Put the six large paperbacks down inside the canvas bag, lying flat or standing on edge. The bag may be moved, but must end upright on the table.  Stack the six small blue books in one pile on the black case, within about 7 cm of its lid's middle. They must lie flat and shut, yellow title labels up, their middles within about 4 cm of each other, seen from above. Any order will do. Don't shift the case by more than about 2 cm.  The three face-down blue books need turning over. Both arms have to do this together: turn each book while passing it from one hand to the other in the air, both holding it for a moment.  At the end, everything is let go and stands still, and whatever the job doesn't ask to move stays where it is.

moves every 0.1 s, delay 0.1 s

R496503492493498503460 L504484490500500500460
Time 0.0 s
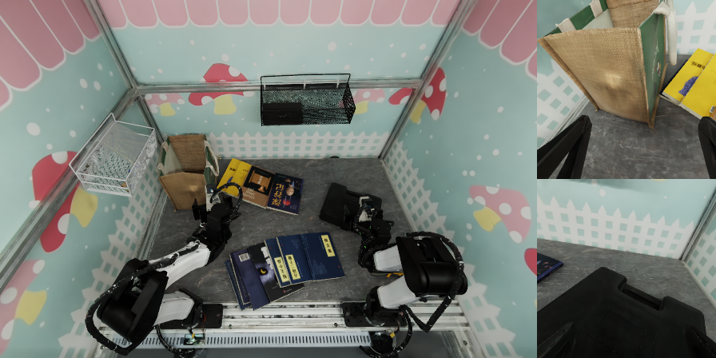C550 R588693376501517599599484501094 L441676374458519589591514539094

R491507483487496507460 L507469480500500500460
R488509475481494511470 L507454489497500499479
R485517470476494513490 L504446504495498497500
R483532466468492515495 L500463532487497498500
R482536463464492516500 L496487548480498499500
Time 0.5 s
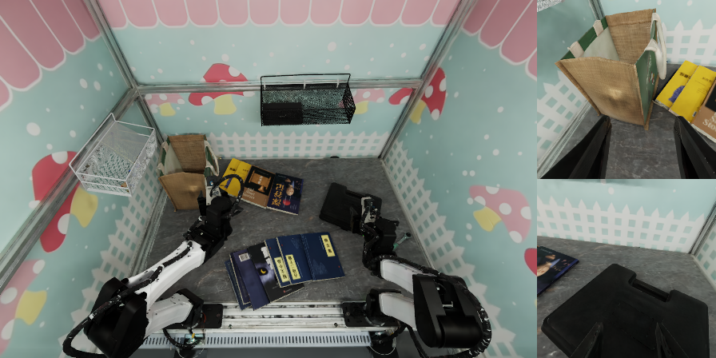C550 R586689370495523597599490507045 L445663372461520590592512537054

R479536457460491518500 L494505560475500500500
R476535451457490520500 L497508561475502498500
R474535445454489522500 L499501560477504496500
R472535439452488524500 L500497560478504495500
R469535437454488524500 L495503552479503495500
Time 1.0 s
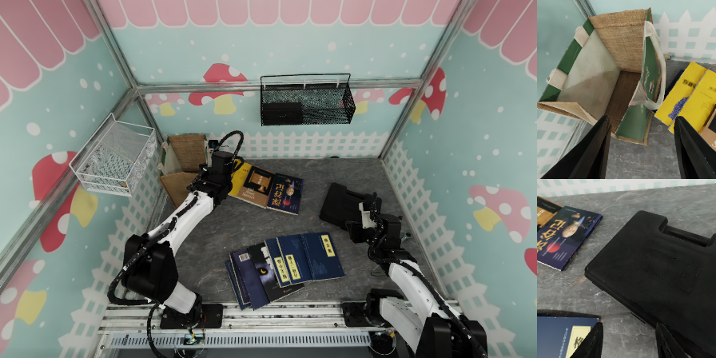C550 R580697358478557579598513517045 L443657397458541581591520537054

R466535436455488524500 L491513544478503496500
R469535450467491518500 L487523533478502496500
R475532465478494513500 L485526528479502497500
R481528480490496507500 L490521514485502498500
R484528487494498505500 L495515503489502499500
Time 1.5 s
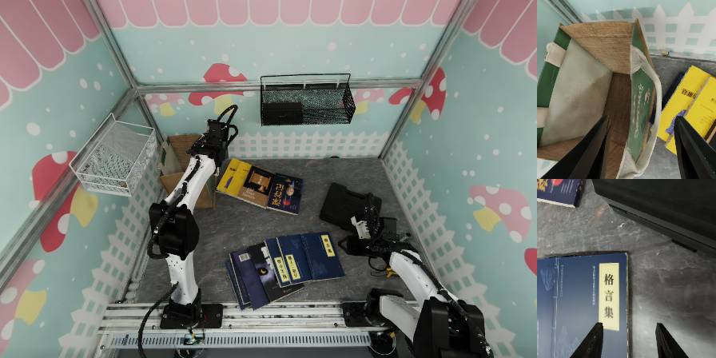C550 R571709341457579544590542514045 L439658418462559571593522531054

R490522494498499503500 L499508495493502499500
R494514501 L500499498
R497511503 L500498501
R497511502 L499498502
R497508500 L499498502
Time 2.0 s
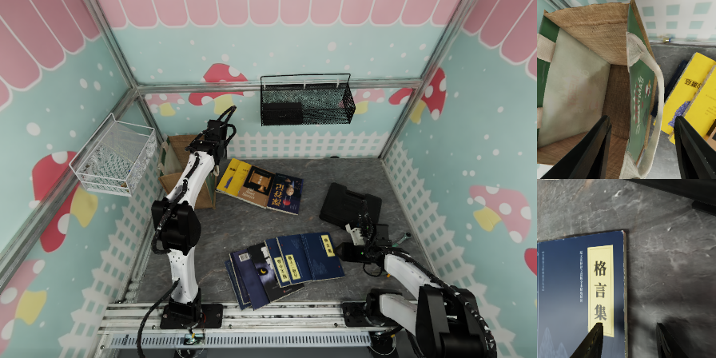C550 R568718337454580539588545513045 L438662418464566566593523527054

R498507497 L499501502
R498507494497500501500 L498502501
R498507492496500501500 L499501501
R498507491496500501500
R498507491495500501500
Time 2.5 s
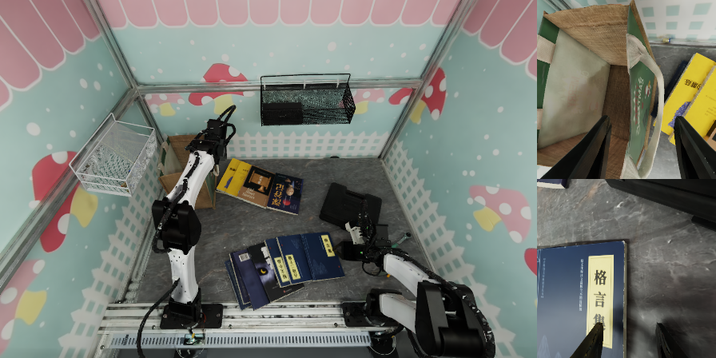C550 R568719340453577542588545515045 L438662419464567566593523527054

R499507491495500501500
R499507491495500501500
R499507491495500501500
R499507491495500500500
R499507491495500500500
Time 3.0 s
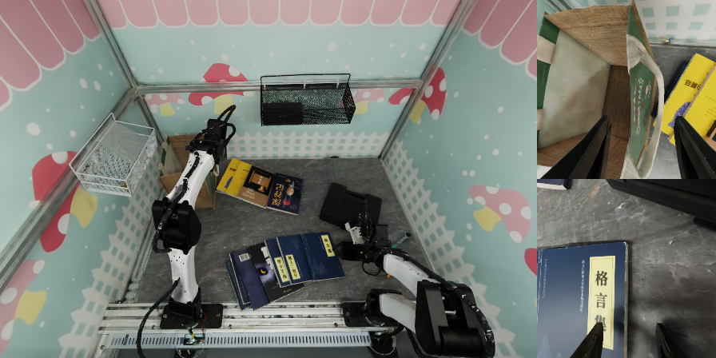C550 R567719340452577543588546516045 L438661419464566566593523527054

R500507491495500500500
R500507491495500500500
R500506491496500500500
R500502494496500500500 L495507506499499500500
R500498496496501500500 L490514513497499500500
R500495499496501500500 L486522518495498499500
R500491501496501500500 L485530520493498499500
R501491502497501500500 L487532518491499498500
R501491504 L489531517491500498500
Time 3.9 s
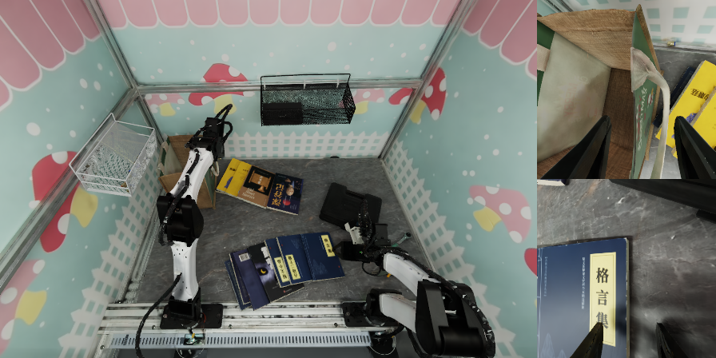C550 R567719339452578539587547513045 L433666426463568563593523529054

R497493500 L494521509493501498500
R492494495 L497514501495501499500
R487494495502500500500 L500507496496501499460
R486494498502500502500 L502502497498501500460
R489494503500501504500 L502502498499501500464
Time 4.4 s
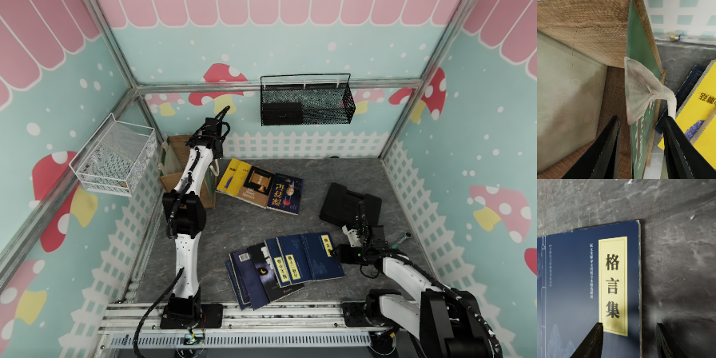C550 R564719335451579537587547514045 L431672429464572559593523529026

R492494505500501506500 L501503498499501500485
R492494506499500508500 L502503499
R491494505499498509500 L502503499
R491494504499498510500 L500501493
R490493503499497510500 L497499488
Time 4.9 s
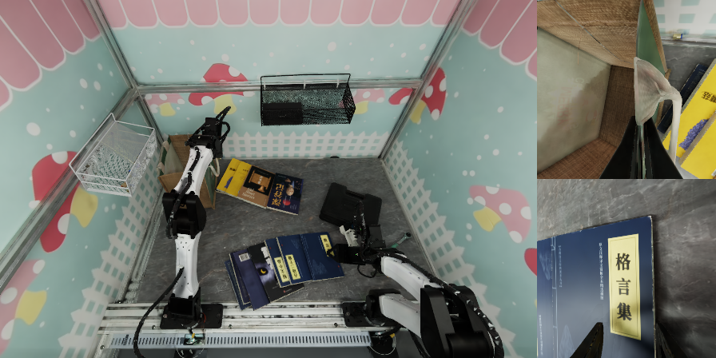C550 R561718335446577534584554512045 L430672429463572559593525528004

R490494501498497510500 L493498478
R490494501497496510500 L489497469499501498497
R490494500497496510500 L485499462
R490494500497496510500 L483500461
R490495499497496510500 L484503468
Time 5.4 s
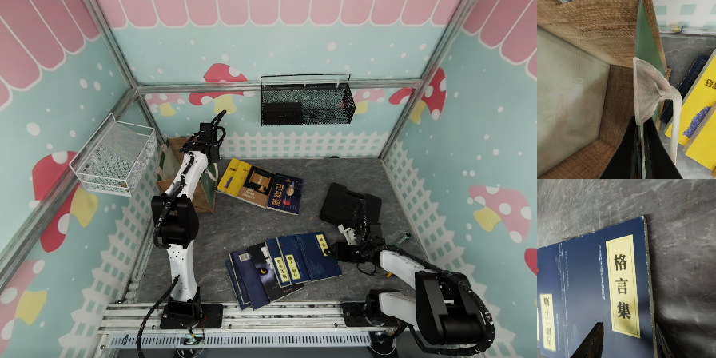C550 R558718336437571530577563511044 L428671421466572561594522527004

R490495499497496510500 L486506473497501501497
R490495499497495510500 L490507482496501502497
R491495499498495509500 L492508487495501502497
R491495499498495509500 L493509489494501503537
R491495499498496509500 L493509490494500503537
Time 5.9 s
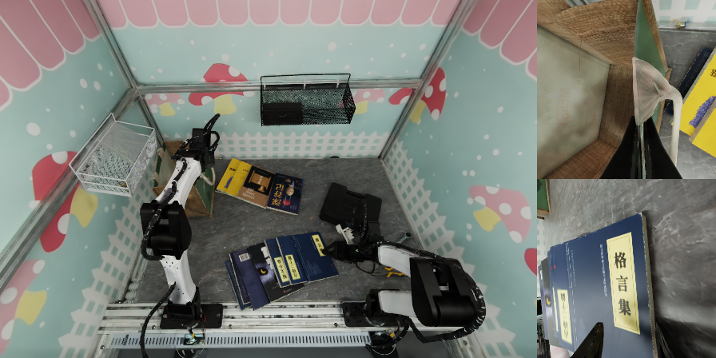C550 R555717335428565524569572510044 L426670415468571563594519527004

R491495500498496509500 L499496480495500503526
R492495501498496509500 L506477473498500502500
R492496502498496508500 L512467463498501502500
R493496502499496508500 L514456460500501503500
R493496502500497508500 L515453454501509508520
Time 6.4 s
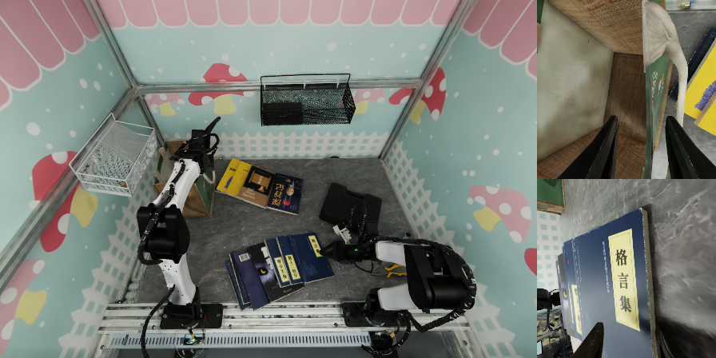C550 R551717334419557517558581507044 L427669407468575558595522524040

R493495503500497508500 L512458448499516514520
R493496504500497507500 L508465443497524519511
R493496504500497508500 L507467444497528522500
R493495505500496508500 L508469446497532524500
R493495505500496508500 L510470447497534524500
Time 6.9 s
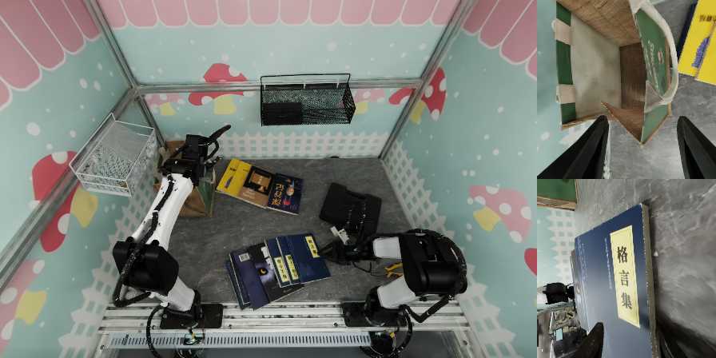C550 R549717333414549512550587505044 L432656389471572563594534504059

R493495506501496507500 L512472448497535524500
R493495506502496507500 L513473448496536524500
R488496505503497505500 L513475447495536524500
R483497505504497504500 L514477446495536524500
R480498505505498502500 L514480445494536525500
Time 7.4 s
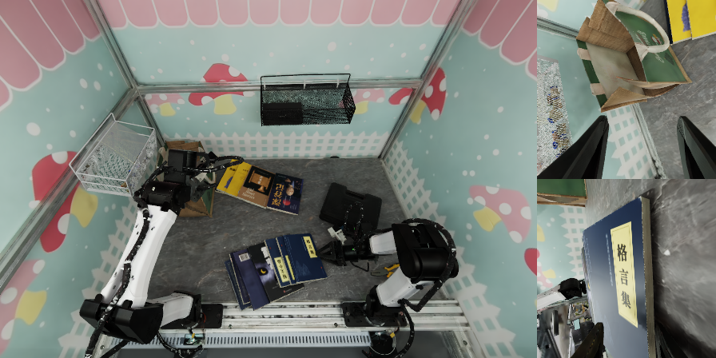C550 R545716332409540506540592501044 L436643366482567572572559464059

R480499507505500501500 L514480444494537525500
R487499510505502500500 L509486461495527518500
R494499513505503499500 L505489478497516511500
R501500514505503498460 L504495492499508506500
R504500512505502498460 L504498498499505503500
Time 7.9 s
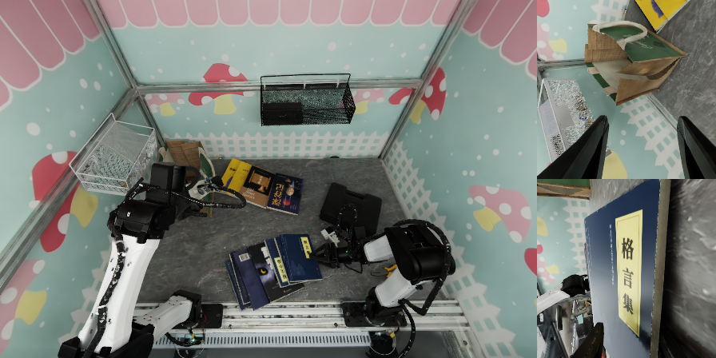C550 R539717330408538504538592500034 L439638350491569572542568440059

R503496512506501500478 L503495500501503501500
R502495512507500499482 L502494501
R501496511507500499482 L502493501
R501496511507500499482 L502494501
R503485512507500499490 L501496501
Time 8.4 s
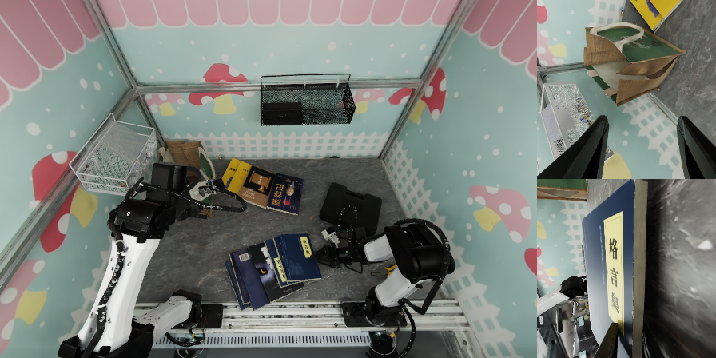C550 R540717330408538504538592499019 L440638350492569572539568438059

R505474511507500499490 L501498501
R508461510507500499490
R509453508506500499483
R510448506505500499485
R510445503504499499488
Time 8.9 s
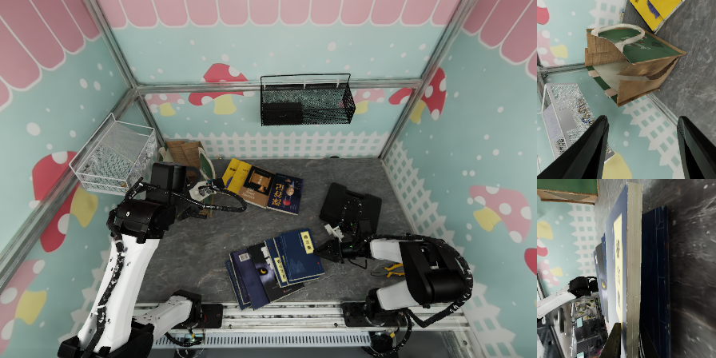C550 R542706332408538506539592502012 L440638350492569572539569438059

R511439503503502500490
R511433505502504500492
R512432510503512503492
R512434517505520504492
R514451521505529505492
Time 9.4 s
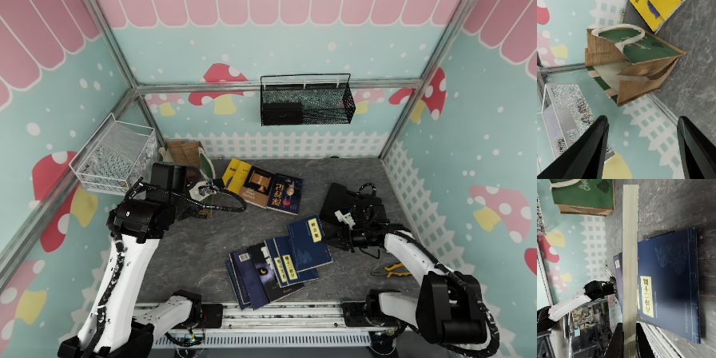C550 R547686335410541515542591500009 L440638350492569572539569439059

R515463527505535506492
R517474534506541507492
R520474541507546507492
R522467546512549506492
R524460548515551506492
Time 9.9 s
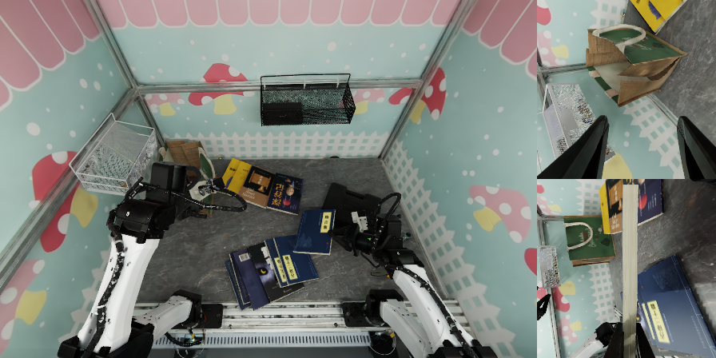C550 R552683340425543550538590480009 L440637350492569572539569439059

R529458549517552506492
R535457548518554507492
R542457546520556507492
R546456544521558507492
R550456542523559507492
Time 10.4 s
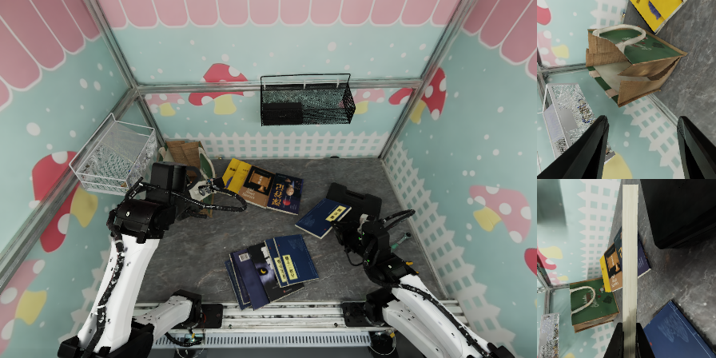C550 R557684350464544582529589465009 L440637350492569572539569439059

R553456540524560508492
R555455537525560509492
R554452534527559510492
R550454533530555511492
R545462531531551511492
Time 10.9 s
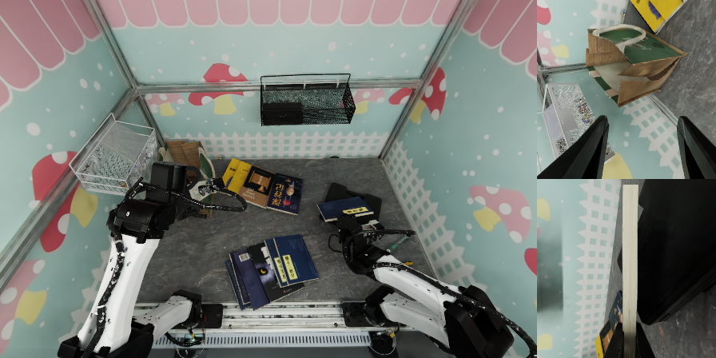C550 R573689362524540588513589456009 L440637350492569572539569439059

R538484525527537510492
R532500519524525509492
R520491514523515509492
R511483509519509507492
R506477506514506505492
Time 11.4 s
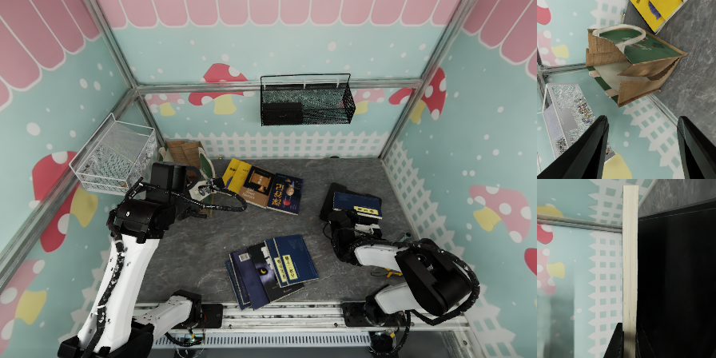C550 R584695369551529581497595468009 L440637350492569572539569439059

R505476505513505504492
R505476505512505504492
R505477505512505504492
R504479505511504503492
R502482504509503503492
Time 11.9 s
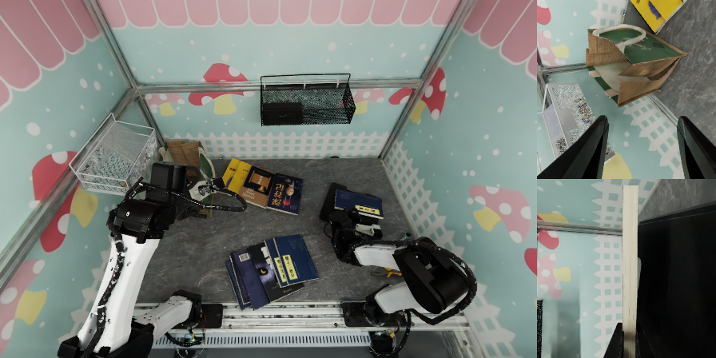C550 R585694369553527581495596471009 L440637350492569572539569439059

R500486503506501502492
R499491503504500501492
R499494503
R498498502
R498500501
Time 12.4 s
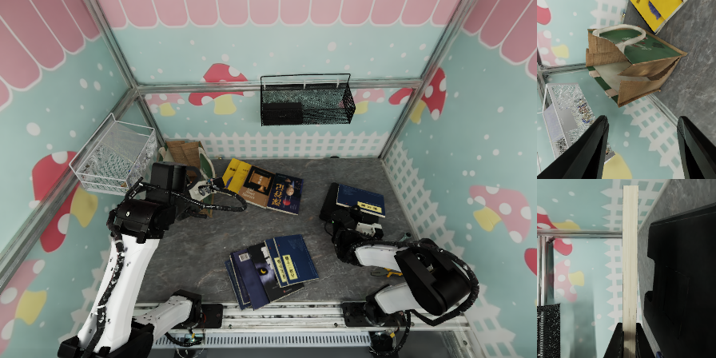C550 R586689370555521581492598480009 L440637350492569572539569439059

R498501501
R498501501
hold
R499502501
R499502500
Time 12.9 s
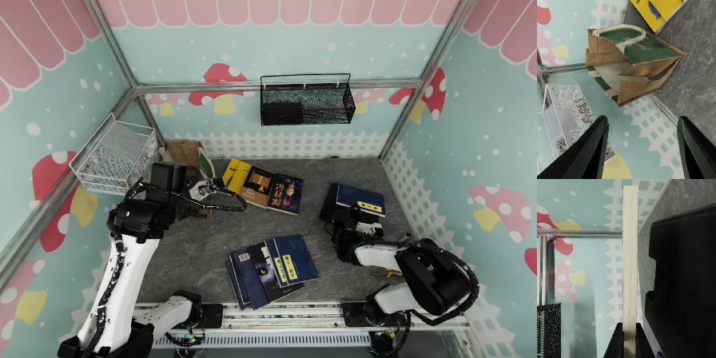C550 R586688370555521581492598481009 L440637350492569572539569439059

R499502500
R499502500
R499502500
hold
R499511501499495500492 L500506520501492495495
R498519502499490500492 L500513540501483490495
R498527501499487500492 L500519558501476485500
R498530500499485499492 L499523567501472483500
R495520502501488500492 L497521568503470483500
R494510503504491502492 L494513565506468482500
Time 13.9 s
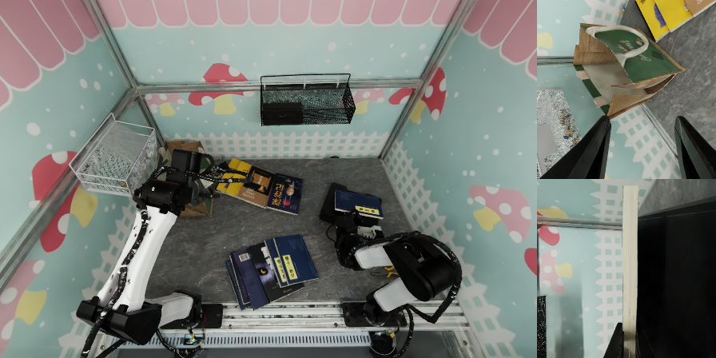C550 R586697370547523585496597476009 L442645366488572568558561446055

R493507501503494501532 L492507564508467482500
R495508497502496501532 L492510564507466482500
R493507487500497500524 L491516563505466482500
R491507478 L490520562504466482500
R489499471499499500520 L486520553503466483500
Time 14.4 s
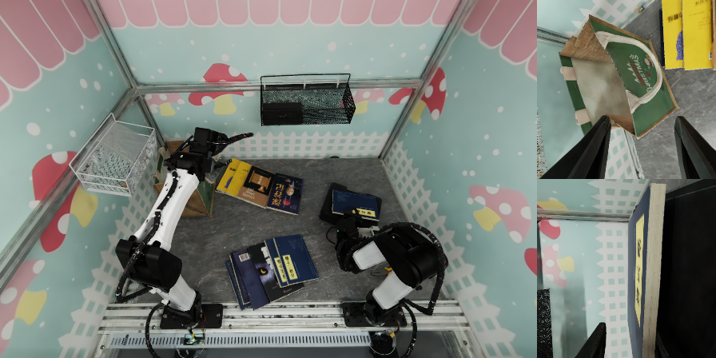C550 R584699370542521588496598479040 L443651392479573565585546476055

R492488469500501501520 L483520544502467483500
R492476470499497500511 L477522533500466483500
R493476470495492496500 L473524526499466483500
R489494473489480490500 L477522513497474489500
R484514478485469484500 L483521501495484494500
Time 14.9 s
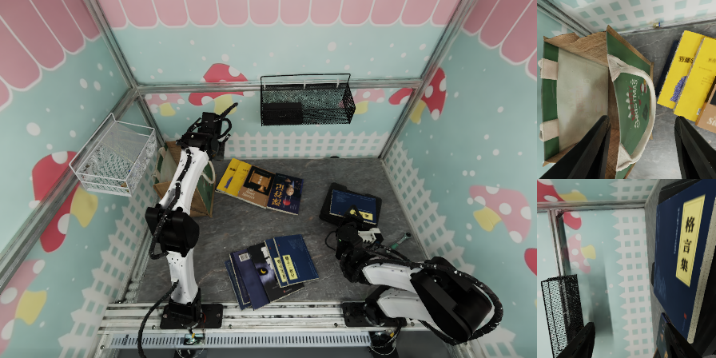C550 R577683362534513593491599490060 L439654412473574562596525513055

R476532482482459479500 L489518492494491499500
R469535485482454479500 L491512493495495501500
R463533485484450481500 L491511494495496502500
R458534484484448482500 L491511494495497502500
R456540479484447483484 L492510496495498502500
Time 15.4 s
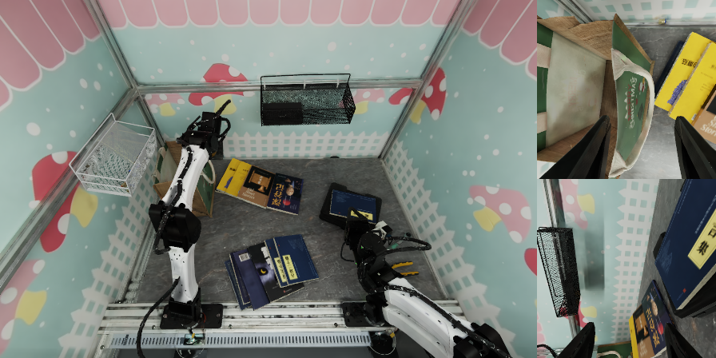C550 R573680357497516599513598484060 L438657412471576558596520522055

R454540475485445485484 L494509498496498502500
R454538470487443488492 L496507499497499502500
R455532467489442490500 L499505501
R455528463492441492500
R457524460494441494500 L501499501
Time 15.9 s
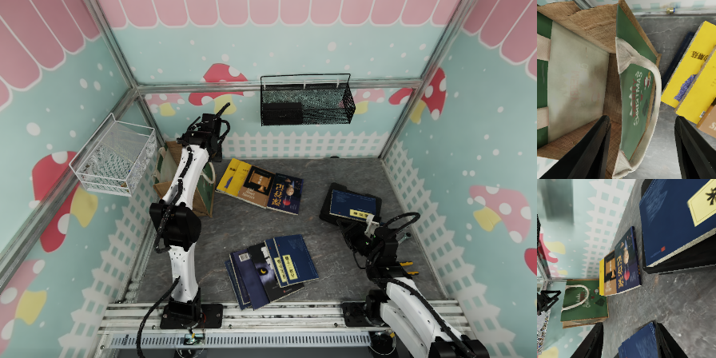C550 R564693352452537580541590483045 L436660410468578554595523523055

R462523458496444495500 L501498501
R466522457496447496500 L501498501
R468527459498454498500 L501498501
R469536460497462500500
R470542464497474502500
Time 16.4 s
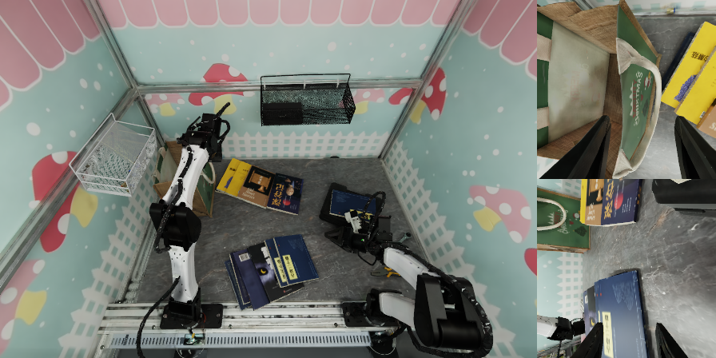C550 R554704344422550537555583504045 L436659410468578554595523523055

R472540471499484503500
R482525481501492504500
R490510490502496505500
R495499498502499504500
R496498495499499504500
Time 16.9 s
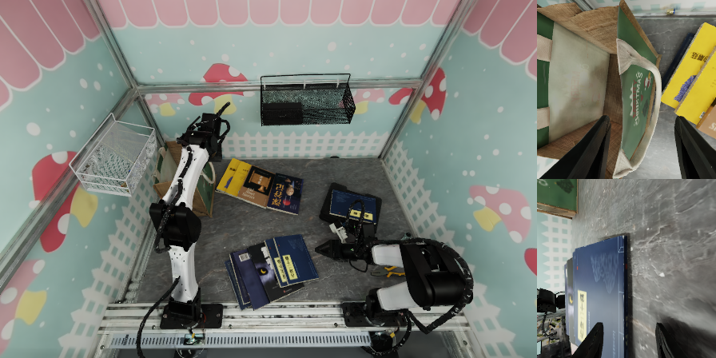C550 R547716337417551522555583514045 L436659411468578554595523523055

R497501490495499504500
R497502489494499504500
R497502488494499504500
R498503490495499503500
R499502493497499502500
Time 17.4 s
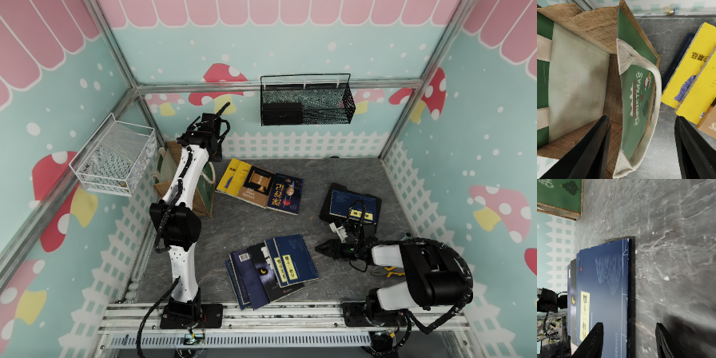C550 R546715336416549522553584514045 L436659411468578554595523523055

R499501497
R499500498
hold
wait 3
R493502499 L492504500499500497500
R486503499 L484508499499500494500
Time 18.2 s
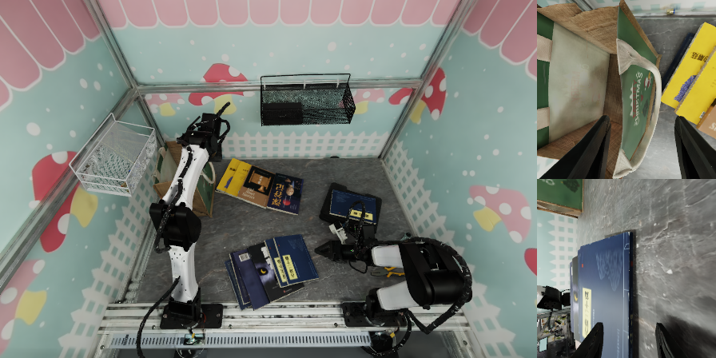C550 R546715335415548521551585513045 L436659411468578554595523523055

R481503499 L482515504497499494500
R482501503 L483521507496499494500
R486499507501502499500 L491522510495500496500
R489498508500500500500 L497526513495501496500
R492499509499499501500 L497527513494501497500
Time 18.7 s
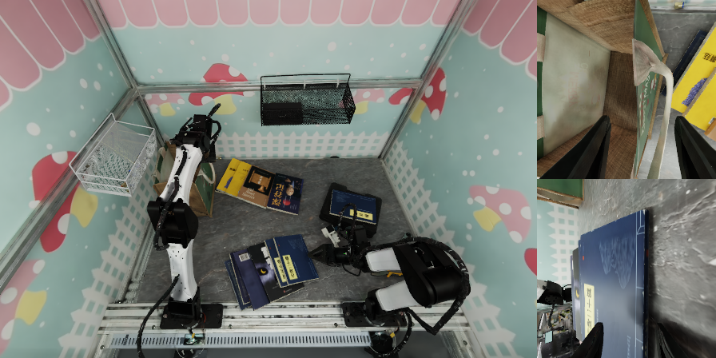C550 R539716331413548515549586512045 L429665413471581551595519524055

R492498509499497502500 L494526511494500497500
R492498506498495502500 L494516506495500497500
R492498504498494502500 L496509500496500498500
R491498502498493502500 L499503495497501498460
R491497501498493503500 L500501494498501498460
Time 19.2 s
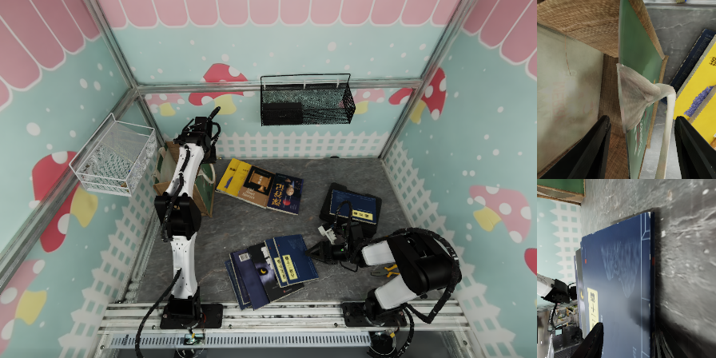C550 R536716333411546509546588510045 L427673418472583547595519524046

R490497499497492504500 L500501494498501499463
R490497498497491504500 L500501494498500499484
R489497497497490504500 L500501494
R489497496497490504500 L501501494
R489497496497491505500 L500499488498497499500
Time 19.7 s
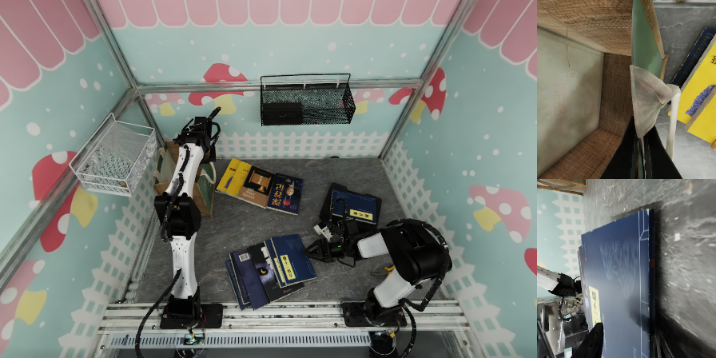C550 R534716333410543500543590508045 L427673418472584547595519523004

R489497496497491505500 L500497482498494500500
R485499495499493504500 L499497472498490501497
R482502494500495502500 L499498465498487503497
R486502496501497501500 L496499464498486504497
R492502500 L497500468499487505497
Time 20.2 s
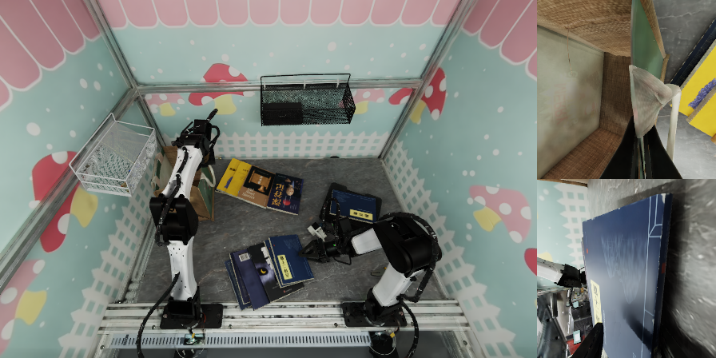C550 R529716331408538491538592508045 L427673411469584544594519530003

R499502502501501500460 L496500479499491505497
R502502502501500500460 L495500488499493504497
R501500502502500500477 L497499494500496503537
R501501502502500499482 L497500495499497503537
R500501503503499499482 L497499496500497503526
